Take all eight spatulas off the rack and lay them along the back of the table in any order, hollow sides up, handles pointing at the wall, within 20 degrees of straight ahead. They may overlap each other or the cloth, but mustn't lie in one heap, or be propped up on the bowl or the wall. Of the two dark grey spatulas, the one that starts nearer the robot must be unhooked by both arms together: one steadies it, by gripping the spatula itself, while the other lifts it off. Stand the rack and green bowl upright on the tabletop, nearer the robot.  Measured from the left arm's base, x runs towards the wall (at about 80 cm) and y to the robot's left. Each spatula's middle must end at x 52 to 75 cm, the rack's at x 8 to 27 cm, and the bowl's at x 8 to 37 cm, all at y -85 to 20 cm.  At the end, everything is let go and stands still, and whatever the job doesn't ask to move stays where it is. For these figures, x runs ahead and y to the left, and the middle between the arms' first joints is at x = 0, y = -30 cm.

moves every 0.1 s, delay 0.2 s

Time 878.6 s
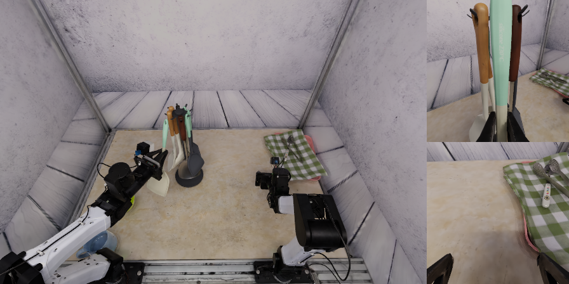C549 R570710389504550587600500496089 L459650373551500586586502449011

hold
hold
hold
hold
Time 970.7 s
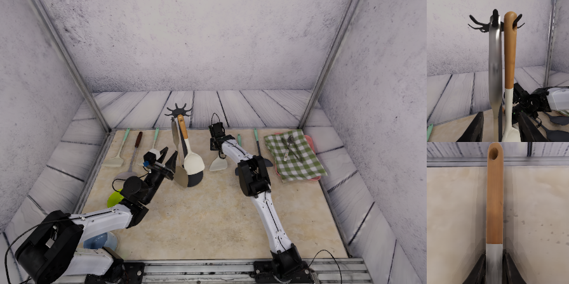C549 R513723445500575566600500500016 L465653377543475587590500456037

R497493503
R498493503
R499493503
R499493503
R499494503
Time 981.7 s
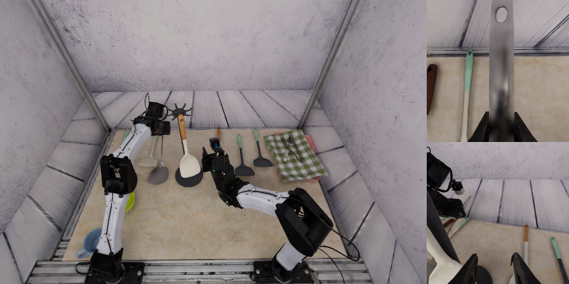C549 R497663390469504595595505531035 L439698445501577563600498501022

R477489487515500502500 L500549502494500502490
R476494487514500502500 L500548501495500502490
R484498492510500501500 L499541498494500502490
R489497494509501501500 L499542497494500502490
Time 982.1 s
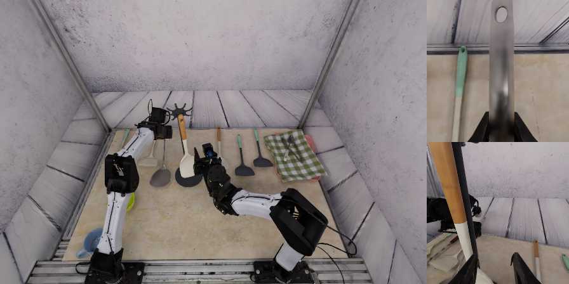C549 R488657383465489593594504535035 L439706447501577564600498501022

R491496495509501501500 L499544497493500502490
R488500494508501500500 L500547498493500502490
R487503495506500499500 L499548497493500502490
R489504497505500499500 L499545496493500502490
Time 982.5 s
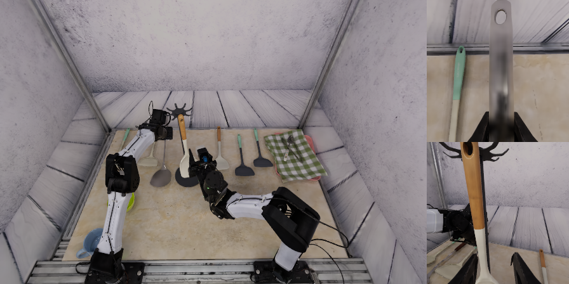C549 R485654380465480592593503536035 L439708448501576564600499501022

R491503498505501499500 L499542495492500502490
R490503498505501500500 L498542494492500502490
R489504498504500499500 L498542494492500502490
R490503499504500499500 L498540493492500502490
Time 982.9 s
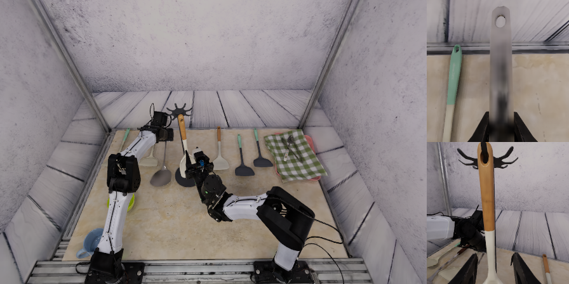C549 R483653378464476590593502537035 L440712450501576565600499500022

R492503501503501499500 L498538492492500502490
R494504503 L498536492492500502490
R494505504 L498536492492500502490
R495505504 L498535492492500502490
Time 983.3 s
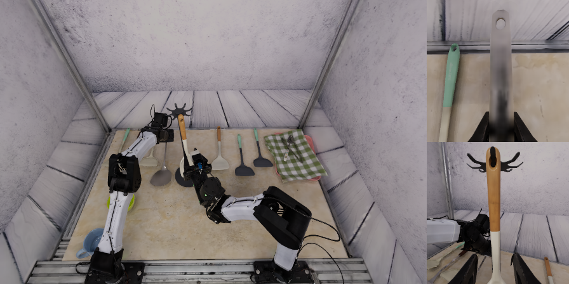C549 R482653376464474590593501538035 L440713450501576565600499500022

R495505504 L498535491492500502490
R494505504 L498535491492500502490
R495504504 L498532491492500502490
R497501502 L498526491493500502490
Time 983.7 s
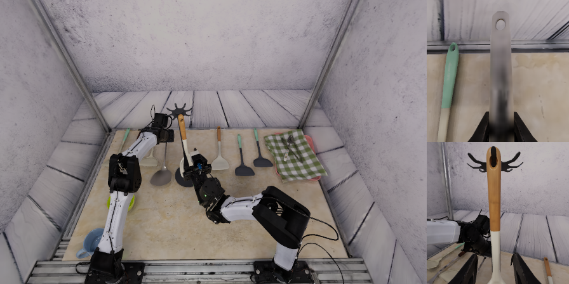C549 R481654377464474590593500537035 L440716450501577564600499500022

R499498500 L498515492495500501490
R500498500 L498504495497500501490
L499498498
L500495500
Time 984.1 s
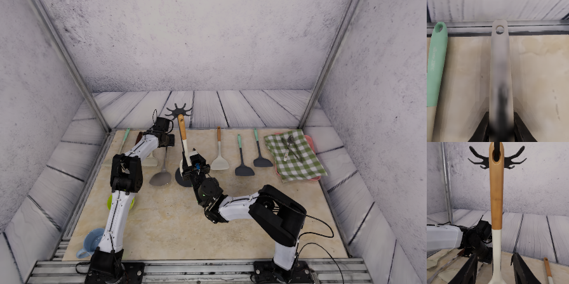C549 R481654377465473590593500537035 L439723448500580559600500501021

L500493501
L500493501
L500493501
L500493501
L500493501
L500493501
L500493501
R497504511500502500500 L500494501501499500520
R495507520500504499500 L500494502501499500520
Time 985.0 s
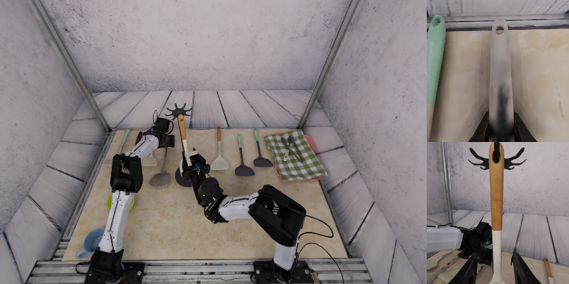C549 R480654377465473590593500537035 L439724447499581559600500501021

R495509525501505499500 L500494502501500499518
R500507519500505499500 L501495502
R503501516501504500500 L501498501
R503495514
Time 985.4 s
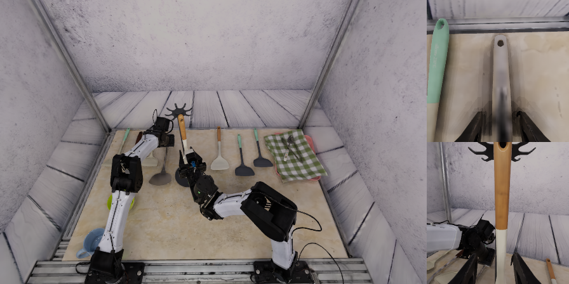C549 R477658383466474591594498534035 L439723448499581559600501501040

R501494514
R501497514
R500499512
R499501512
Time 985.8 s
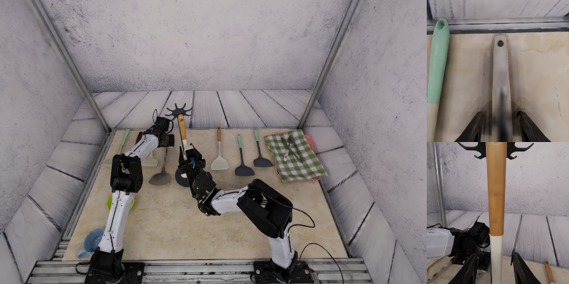C549 R477655386469472591595500532035 L439723448499581559600501501040

R498503512
R497504511498500497500
R497505508498499497500
R498505505499499497500
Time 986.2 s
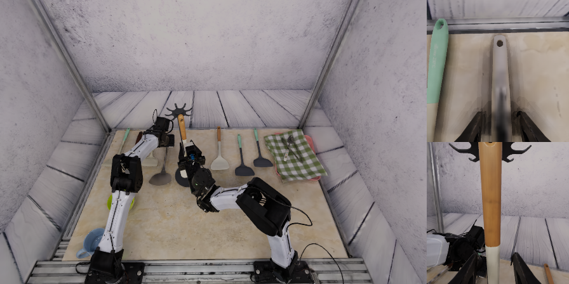C549 R477654389471471591595500530035 L439723448499581559600500501040

R499505504499499497500
R500505504499499497500
R500504504
R500504504
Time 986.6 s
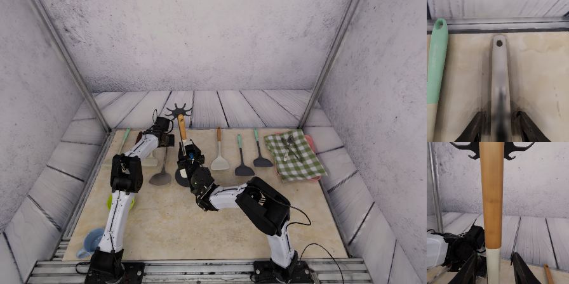C549 R477654390471472591595500530035 L439723448499581559600500501040

R500504503
R499503501
R499502500
hold
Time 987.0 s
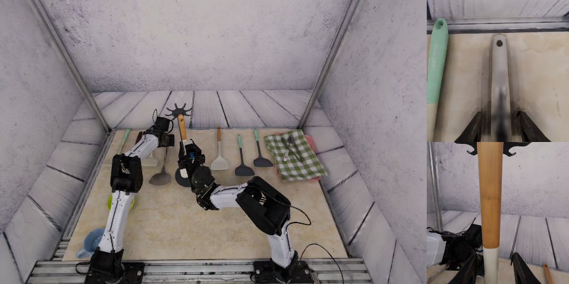C549 R477655391470473591595498531035 L439723448499581559600500501040

hold
hold
R500501500500500500465
R500500500500500500465
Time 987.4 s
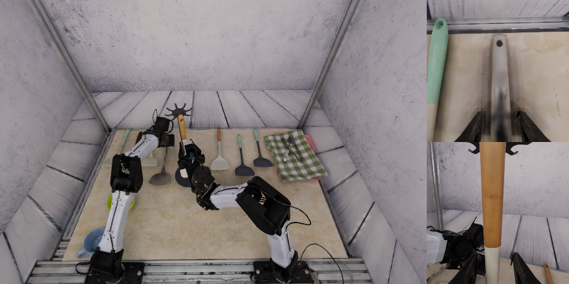C549 R476655391469473591595498532035 L439723448499581559600500501040

R500500500500500500485
R501501500500500501485
R501500500500500501485
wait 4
R502499494495500499490
R504497489490500497490
R507496482484501495490
R509495477480501493490
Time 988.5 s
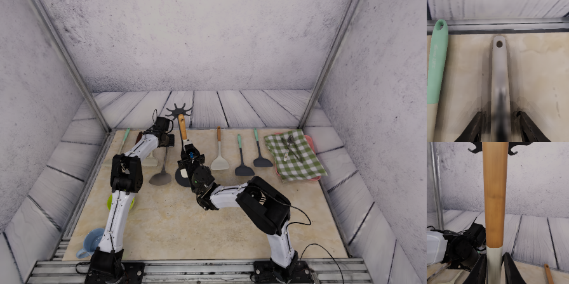C549 R476655390468475592595498532016 L439723448499581559600500501040

R510494475480501494490
R511493476482501495490
R510493479488501497490
R509491482493502499490
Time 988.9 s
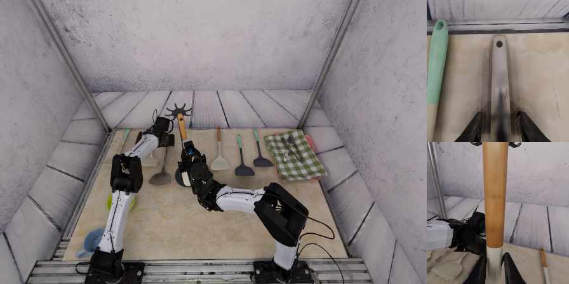C549 R478655384467495594594497533016 L439723448499581559600500501040

R508489483497502500490
R509487482
R509486481
R510485481
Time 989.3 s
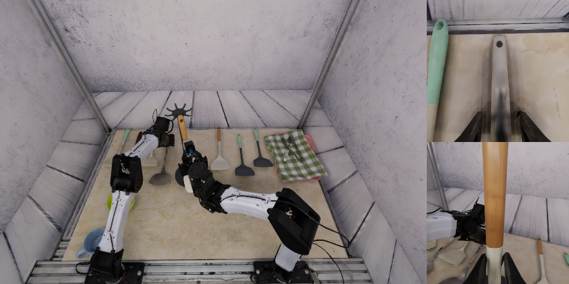C549 R479654381467502594594497533016 L439723448499581559600500501040

R510484483
R509483484501501503490
R509482485501501504490
R509481484502501504490
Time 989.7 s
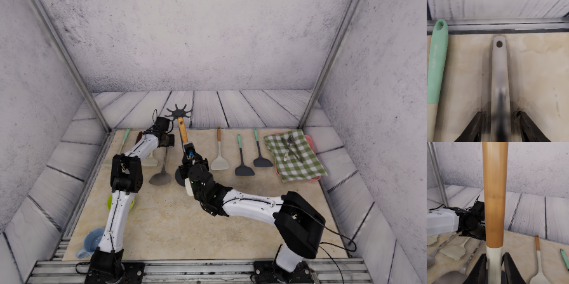C549 R480654377467504594594495533016 L439723448499581559600500501040

R509481485502501504490
R508482487502501504490
R508482490502501504490
R507483491502501505490
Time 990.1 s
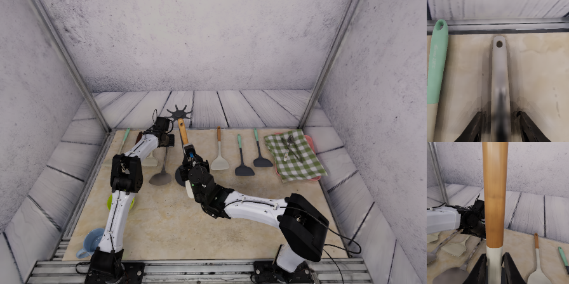C549 R481654375467504594594495533016 L439723448499581559600500501040

R507483492503501505490
R507483492503501505490
R507483492503501505490
R505483493503501505490
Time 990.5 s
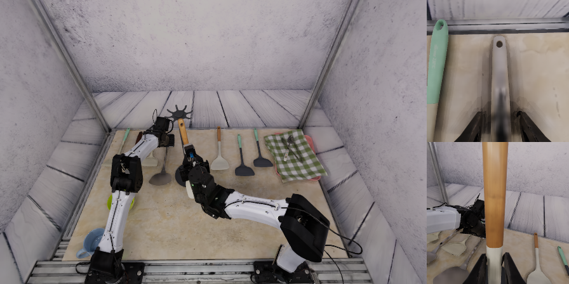C549 R481654375468504594594495533016 L439723448499581559600500501040

R504486496502501504490
R502493499
R501497501
R500499502
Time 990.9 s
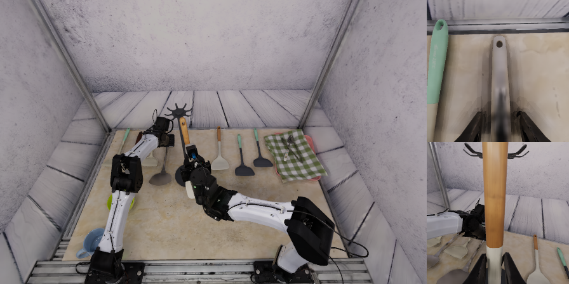C549 R482649373468502595595497532016 L439723448499581559600500501040

hold
hold
hold
hold
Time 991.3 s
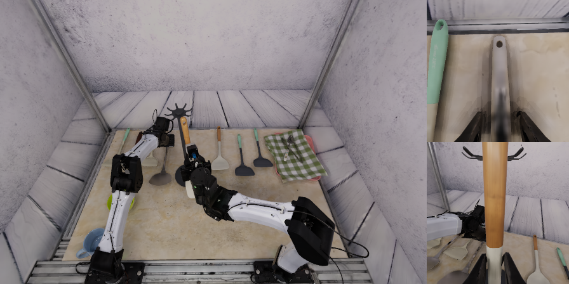C549 R483649373468501595595498532016 L439723448499581559600500501040

hold
R510505500496501499506 L500486495
R521510499493502499500 L500472490
R525513498491503498500 L500467487
R530517499489504497500 L500464480500500500500
R529521501488504496500 L501471473499501500500
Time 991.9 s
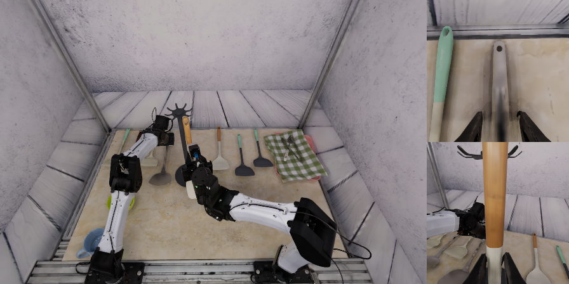C549 R487649372470504595595501530016 L439714448500579562600499501040

R528526501487503495500 L502483471498502501500
R525529506486503494500 L505486470501504500500
R521528509486502494500 L507484469505505499500
R518528512486502495500 L508483467507506498500
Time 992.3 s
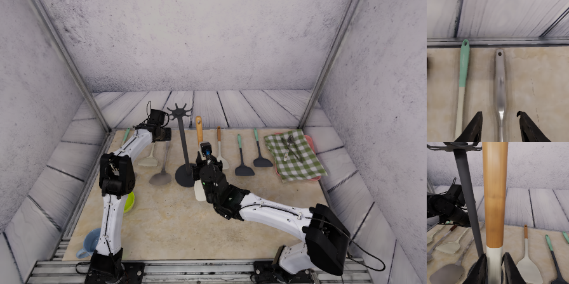C549 R496652374475512596597503524016 L439702440501577564600499500040

R515524515486502496500 L510477470511507498500
R512520518486502497500 L511474472514508497500
R510517521487502497500 L511475471514509497500
R504516515489500497500 L509486482510507499500
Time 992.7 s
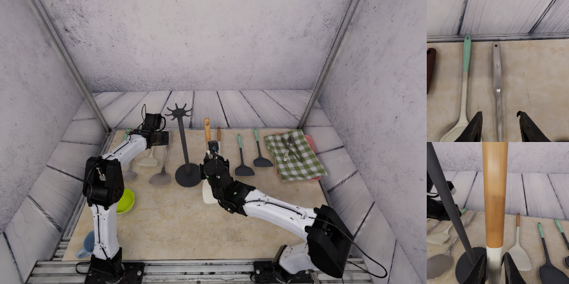C549 R502658379480524595598503520016 L440694428506572569600496496040

R503521516489500496500 L510486482511507499500
R502521518488500496500 L511487478511508499500
R504521524487501496500 L510488466511509499500
R503517517490501497500 L509488478509507499500
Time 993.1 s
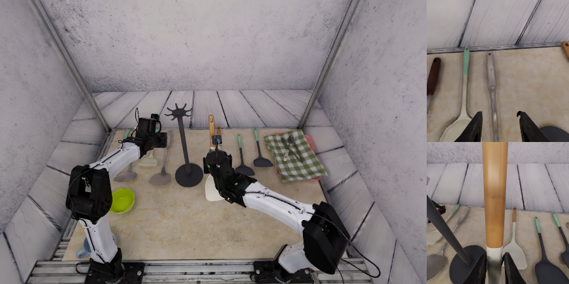C549 R504661385483532593598503517016 L442686420512563577599494490040

R503517516490501497500 L510483480511507499500
R502518518489501497500 L511484478511508499500
R502519525488501497500 L511488467510509499500
R503517519490501497500 L509492476508507499500
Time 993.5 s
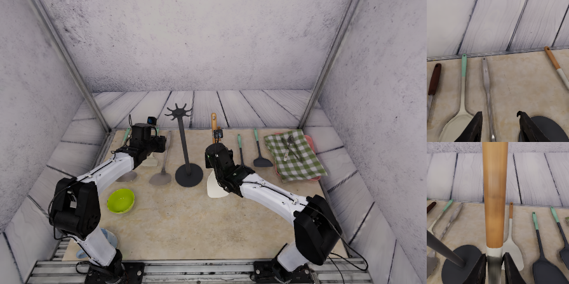C549 R506664391486539591599503514016 L444678412518553583598493483040

R503519517489501497500 L510487478510507499500
R502519517489501497500 L512488477510508499500
R502519523488501497500 L513488468510509499500
R504518517490501497500 L511492478508507500500
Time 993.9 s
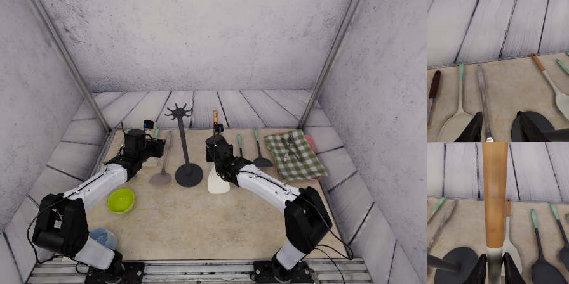C549 R507667398488545588599503511016 L446671403524543587597492477040

R505520517489501497500 L512488479509507500500
R504520517488501497500 L514489478510508500500
R503520523488502497500 L517490470510509499500
R504519516490501497500 L513494478508507500500
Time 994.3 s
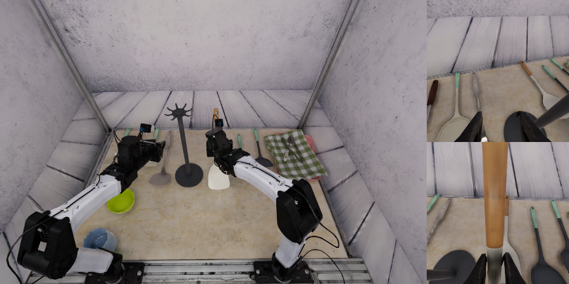C549 R508670405491551585600503509016 L449663395531532590595493470040

R505522515488501497500 L516490481509507500500
R504523516487501497500 L519490481510507500500
R504521521488502497500 L522490478510508500500
R505521514489502497500 L516493483508506500500
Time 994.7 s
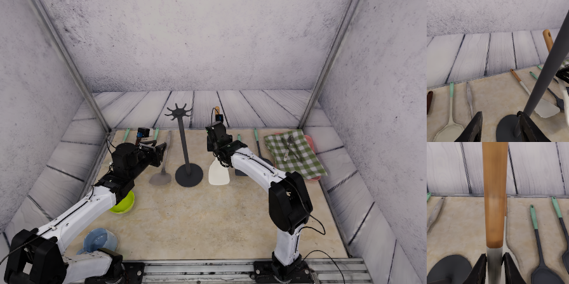C549 R509672413493557582600503506016 L453656387538520590592494462040

R505523509488501496500 L513494488507504500500
R504521507489501497500 L513499491506503501500
R503518509490501497500 L514503492505503502500
R505519507491501497500 L511503494504502502500
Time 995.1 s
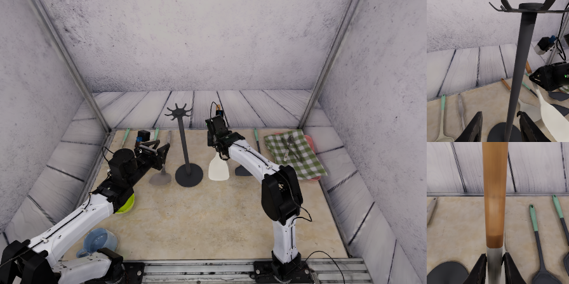C549 R510675418496561579600503503016 L459649381545509589589495455040

R505519505491500497500 L508504496503501502500
R504518502491500497500 L506506497503501502500
R503517502492500498500 L506508497502501502500
R503516502492500498500 L506510498
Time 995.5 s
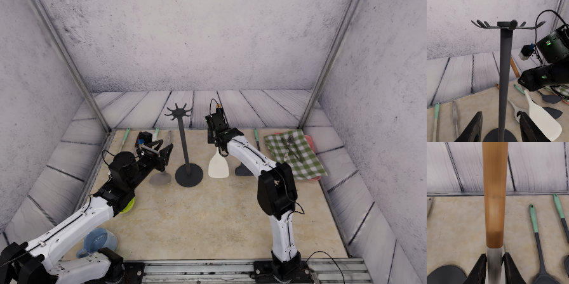C549 R511676422497564577600502502016 L462645378548504588588496452040

R503517502492500498500 L507509498501501503500
R503517503493500497500 L507509498502501503500
R503516501493500497500 L504510500
R503516499493500497500 L503513501
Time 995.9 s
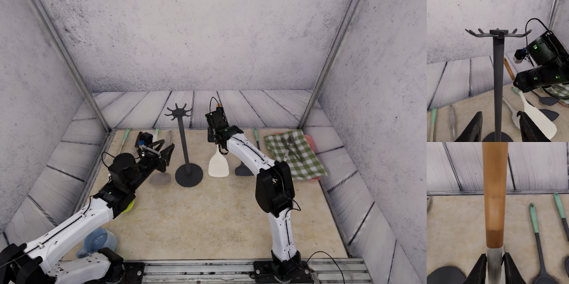C549 R511677423498566575600502501016 L464643377549501587587497451040

R503514498494500498500 L502515502499499503500
R503513497495500498500 L502516502498499503500
R503513498495500498500 L501516503498499503500
R503514498495500498500 L501516503498499503500
